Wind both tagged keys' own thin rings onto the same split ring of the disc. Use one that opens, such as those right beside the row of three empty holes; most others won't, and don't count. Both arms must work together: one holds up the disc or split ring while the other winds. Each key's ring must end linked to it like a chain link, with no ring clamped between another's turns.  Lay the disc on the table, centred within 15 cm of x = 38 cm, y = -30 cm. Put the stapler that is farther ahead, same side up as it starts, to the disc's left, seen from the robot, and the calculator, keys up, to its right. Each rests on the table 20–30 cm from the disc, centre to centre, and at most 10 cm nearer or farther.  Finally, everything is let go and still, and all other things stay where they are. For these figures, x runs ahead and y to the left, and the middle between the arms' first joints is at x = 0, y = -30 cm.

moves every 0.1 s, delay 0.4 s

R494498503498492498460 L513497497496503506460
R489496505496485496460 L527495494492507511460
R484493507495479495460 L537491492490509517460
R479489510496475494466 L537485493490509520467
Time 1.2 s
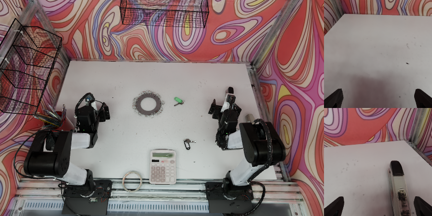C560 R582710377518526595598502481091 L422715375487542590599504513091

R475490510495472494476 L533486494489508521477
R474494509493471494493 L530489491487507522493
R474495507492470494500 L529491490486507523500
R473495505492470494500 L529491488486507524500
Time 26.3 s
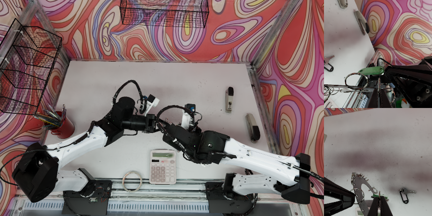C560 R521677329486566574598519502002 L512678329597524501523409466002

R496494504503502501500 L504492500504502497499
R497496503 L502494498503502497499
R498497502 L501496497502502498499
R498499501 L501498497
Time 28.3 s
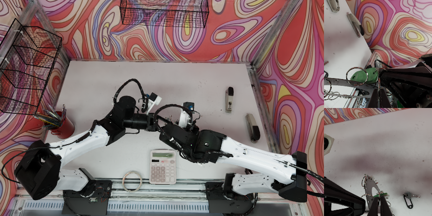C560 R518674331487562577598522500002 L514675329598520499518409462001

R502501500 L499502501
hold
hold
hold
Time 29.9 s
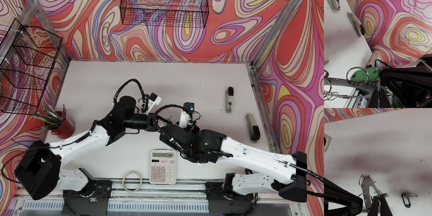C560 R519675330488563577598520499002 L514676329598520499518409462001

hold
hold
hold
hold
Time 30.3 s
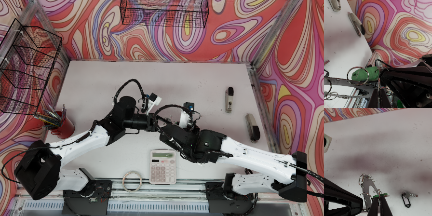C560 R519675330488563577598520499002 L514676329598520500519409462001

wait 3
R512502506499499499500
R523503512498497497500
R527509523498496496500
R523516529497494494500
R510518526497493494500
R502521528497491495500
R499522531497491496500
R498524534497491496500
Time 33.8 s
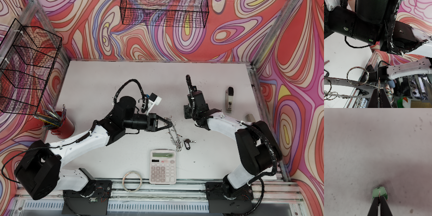C560 R540718372491576565599500515002 L514676329598520500519409462001

R500502493504502503500
R501503494504501502500
R501504493503501502500
R500503494503501502500
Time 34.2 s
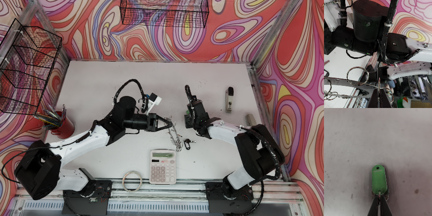C560 R541725363491579561599499516002 L514676329598520500519409462001

R500502495503501502500
R499503495503501502500
R500503495
R500503497
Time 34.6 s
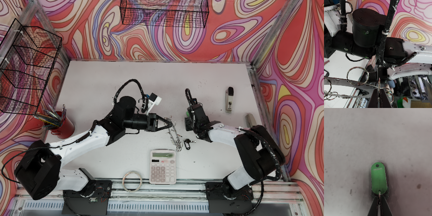C560 R542728361491578562599499516002 L514676329598520500519409462001

R500503499
R500503499
R500504498
R501505497
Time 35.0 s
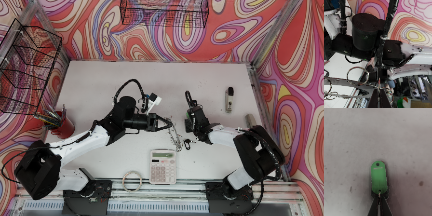C560 R542728360491577563599499516002 L514676329598520500519409462001

R502506496
R502506496
R502506496
R501505496
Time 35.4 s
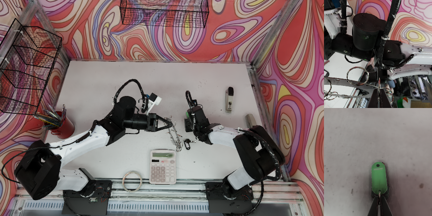C560 R541728361490576565599500515002 L514676329598520500519409462001

R500503498
R500502499
hold
hold
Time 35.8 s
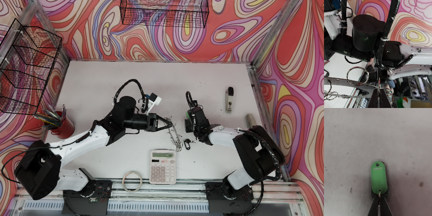C560 R542729360490576564599500515002 L514676329598520500519409462001

hold
hold
R500500500499500499506
R500500500499500499506
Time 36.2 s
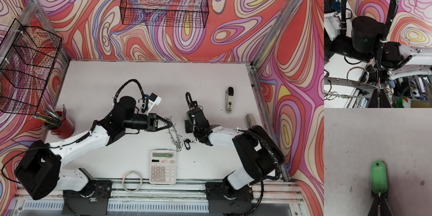C560 R541729360490576565599500515002 L514676329598520500519409462001

R500500500499500500505
hold
hold
hold
hold
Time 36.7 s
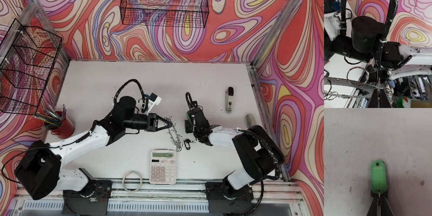C560 R542729360490576565599500515004 L514676329598520500519409462001

hold
R499498501
R499498502
R499498502
R498498501
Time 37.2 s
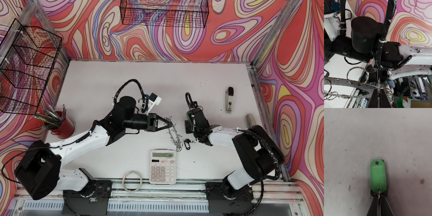C560 R542730359491577564599500514004 L514676329598520500519409462001

R498499501
hold
hold
R500499500495500499505
R500499500490500498505
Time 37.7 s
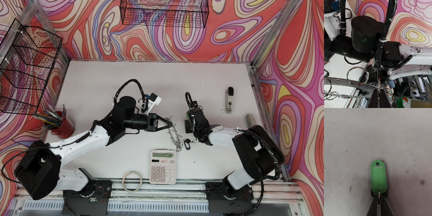C560 R541729360490576564599500515004 L514676329598520500519409462001

R500499500485500497500
R503504496481500496500
R506510491478500494500
R507512486477500494500
R507512485476499494500
R507510485476499494500
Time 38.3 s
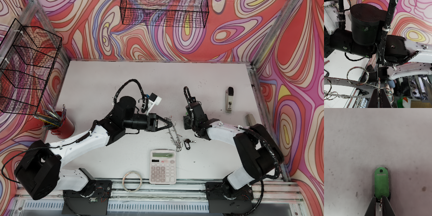C560 R539726363490580559599502515007 L514676329598520500519409462001

R507510485482499495500
R507509484487499496500
R507510483491499497500
R506508488494499497500
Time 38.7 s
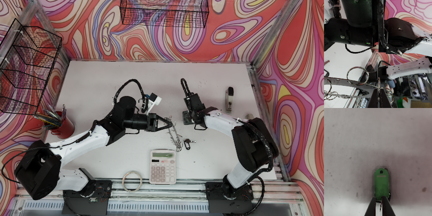C560 R539726364492590542599502514007 L514676329598520500519409462001

R504506492496499498500
R504505494497500498500
R503505495497500499500
R503504496
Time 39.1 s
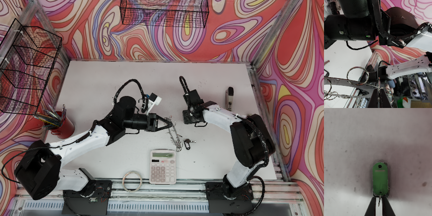C560 R540727361494594534599501514007 L514676329598520500519409462001

R502503498
hold
hold
hold
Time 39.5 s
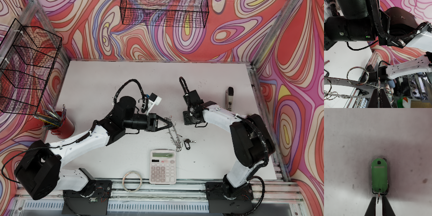C560 R541728360495595532599500514007 L514676329598520500519409462001

hold
hold
R500502500
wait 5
R500500500501500500495
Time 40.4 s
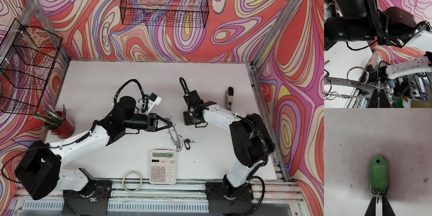C560 R541728360495595531599500514007 L514676329598520500519409462001

R500500500501500500495
hold
hold
hold
hold
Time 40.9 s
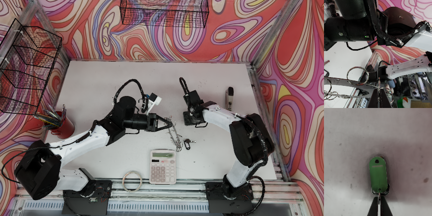C560 R541729360495595531599500514002 L514676329598520500519409462001

hold
hold
hold
R500500499499500500506
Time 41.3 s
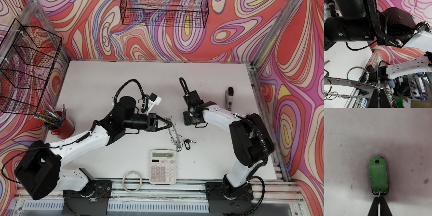C560 R541729360495595532599501514002 L514676329598520500519409462001

R500500499499500500506
R500500499499500500505
hold
hold
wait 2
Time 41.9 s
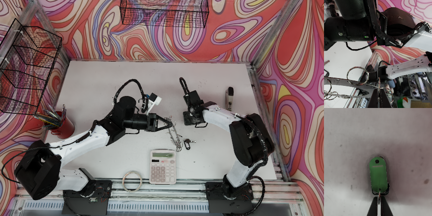C560 R541729360495595532599501514003 L514676329598520500519409462001

R500500502
R500500502
R499500502
R499500502
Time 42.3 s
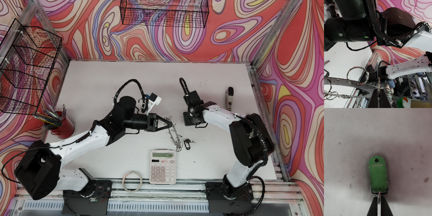C560 R541729360495595531599500514003 L514676329598520500519409462001

R499500502
R499500502
R499500502
R499500502
R499500502
R499500502
R499499502
R499499502
R499499502
R499499502
R499499502501500500496
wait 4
R500499500500500500506
hold
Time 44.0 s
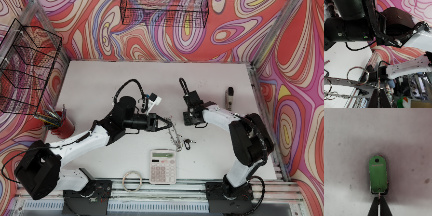C560 R541729360495595531599500514002 L514676329598520500519409462001

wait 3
R500488501501500500500 L500500500501500500499
R501477503502500501500 L500500500502501500499
R501467504503501501500 L500500500503501500499
R501460503503501501500 L500500500504501500499
R501456500504502502500 L500500500504501500499
R502457496504502502500 L500500500504501500499
R501458486505503502500 L500500500504501500499
R499457479506504503500 L500500500504501500499
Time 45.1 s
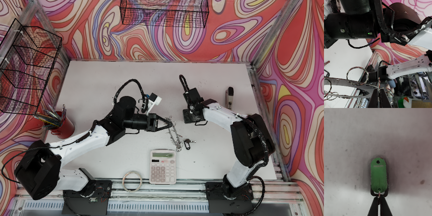C560 R540724362494594533599501514002 L514676329598520500519410461001

R499466480506504502500 L500500500504501500499
R496468477507505503500 L500500500503501500499
R497471473507507503500 L500500500503501500499
R496470469508507503500 L500501500503501500499
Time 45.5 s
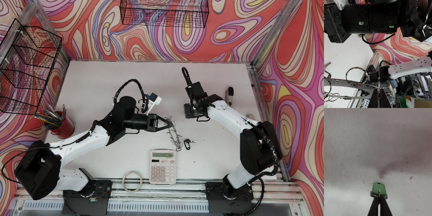C560 R539711362492592539599503513002 L514676329598520500518411458001

R497470466509508503500 L500501500503501500499
R498471466510509504500 L500501500503501500499
R499475466510510504500
R499477467511511504500 L500501500503501500499
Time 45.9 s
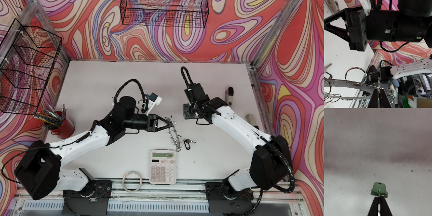C560 R534698355487587548599508512002 L514676329598520499518413455001

R498478467512512504500
R500481470512513504500 L500501500502501500499
R501483474512513504500 L500501500502501500499
R503486480511513504500 L500501500502501501499
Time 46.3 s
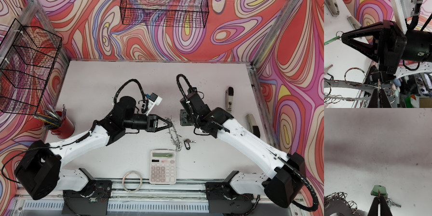C560 R529687345483579559599513511002 L514676329598520499518414452001

R504489484511513503500
R508492491509511502500
R507492495508510502500 L500501500501500500499
R506493497507509501500 L500501500502500500499
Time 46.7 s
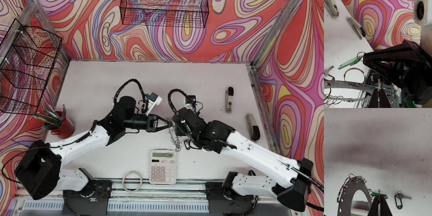C560 R523680334482571568598518508002 L514676329598520499517415450001

R502492496506507501500
R501493497505506501500
R500492500504506500500 L500501500502500500499
R499493502504505500500
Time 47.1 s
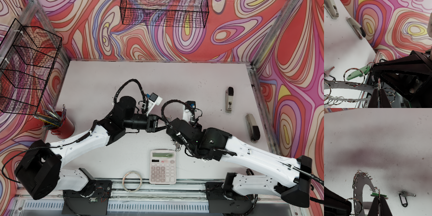C560 R521678331484567572598519504002 L514676329598520499517416448001

R498493502504504500500 L500501500502501500499
R498494502503503500500
R500494502503503500500
R502494502503503500500
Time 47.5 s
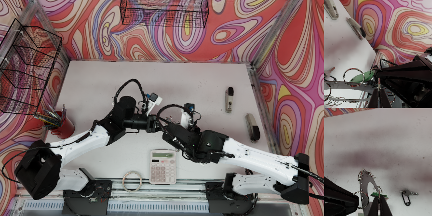C560 R519677330485565574598520502002 L514676329598520499517417447001

R502494502503502500500
R502494502503502500500
R502494502503502501500
R502494502503502501500
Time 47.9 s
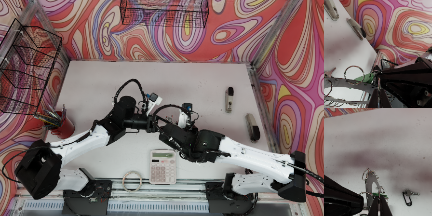C560 R518677330486565574598519501002 L514676329598520499517418446001

R502495501503502501500
R502495501503502501500
R501496501
R501498501
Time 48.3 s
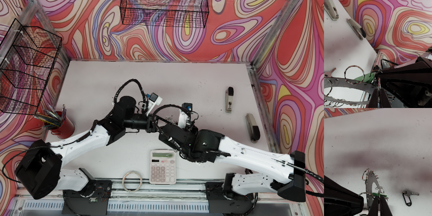C560 R518677330487565575598519500002 L514676329598520499516418446001

hold
hold
hold
hold
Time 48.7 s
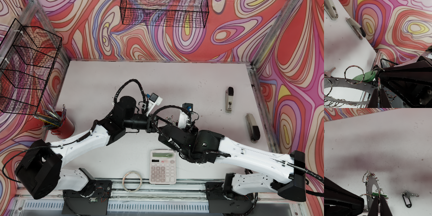C560 R518676330488563577598519499002 L514676329598520499516418446001

L500500500506500501499
L500500500511501501499
L500501501515502501499
L500501500517503501499
R500500499501499500500 L500501500518503501499
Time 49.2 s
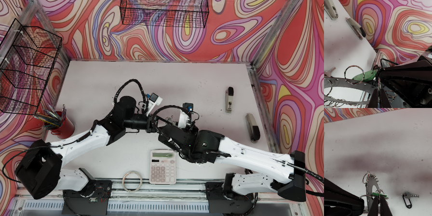C560 R518676331488563577598520499002 L514676329598520499516418445001

R499501499 L499502500519503501499
L499502500514502501499
R500503500 L500501501509501501499
R501504500 L500499501505500500499
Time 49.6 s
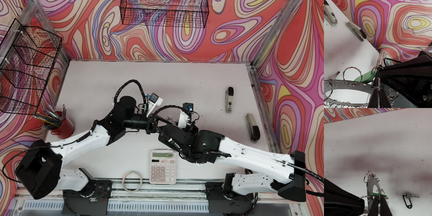C560 R518676331488563577598520499002 L514676329598520498514426434001

R502504500
R501504500
R501502500
hold
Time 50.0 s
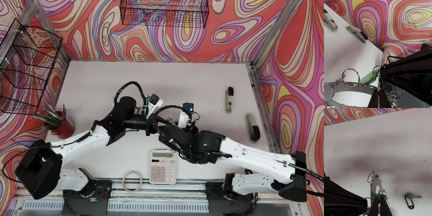C560 R518675330487562578598522500002 L514677329598521498512435425001

hold
hold
hold
hold
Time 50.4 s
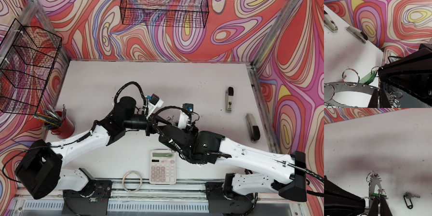C560 R518676330487562577598521500002 L514677329598520498512436424001

hold
hold
hold
hold
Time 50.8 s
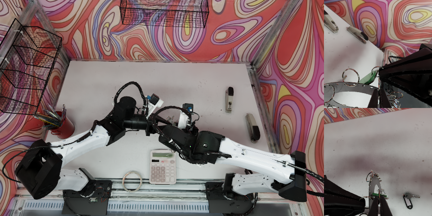C560 R518676330487562577598520500002 L514677329598521499513436424001

hold
L501499500
L502499500
L503499501
L503500502500499501499
L505500502
L506499501
L507499500
L508498501
L507498502
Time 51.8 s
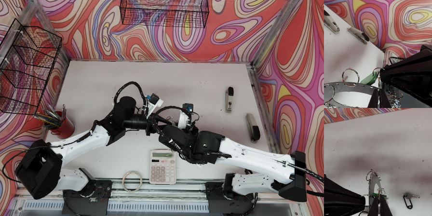C560 R518676330487562577598520500002 L514677330598521500514436424001

L506498502
L505497502
L505496502
L505496502
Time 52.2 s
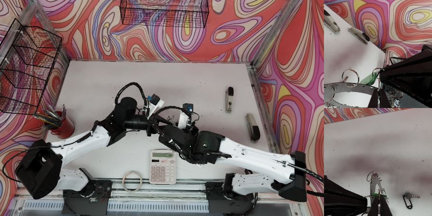C560 R518676330488562578598520500002 L515677329598521501514437424001

L505496502
L504496502
R498500498 L503496501
R497501498 L502497500
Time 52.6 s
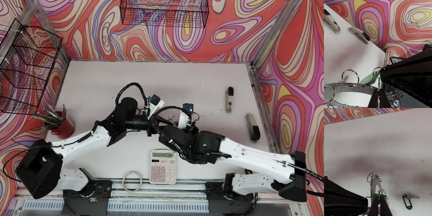C560 R519676331488562578598520500002 L515677329598522501515437424001

R496501498 L501498500
R496500498 L501498500
R496500498 L501498500
R496500498 L501498501
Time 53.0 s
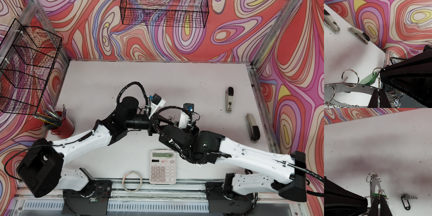C560 R519676331489561578598518499002 L516677330598522501515436424001

R496500498
R496500499
R496500499
R496500499
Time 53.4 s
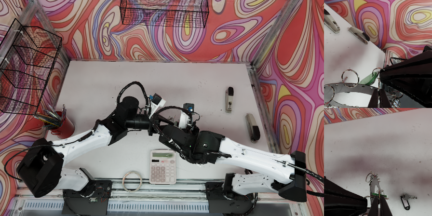C560 R520676331490561578598518499002 L516677330598522500515436425001

R496500499
R496500499
R497500499
R497500499
R497500499 L501498501
R496500499 L501498501
R496501499 L501498502
R496501500 L501498503
R496501500 L501499503
R496501499 L501500504
R495501499 L500501504
R495500499501499502500 L499502505
R495499499 L498501506
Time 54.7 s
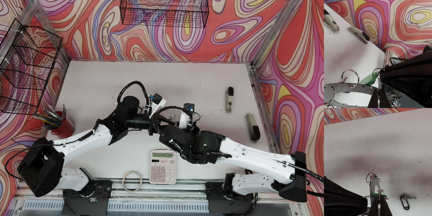C560 R520676331490561578598518498002 L516677330598522500514436425001

R494498499502499502500 L498501507503499499499
R494497499503499503500 L497501508504499499499
R494496500504499503500 L497501508506499499499
R494496500503499503500 L497500507506499499499
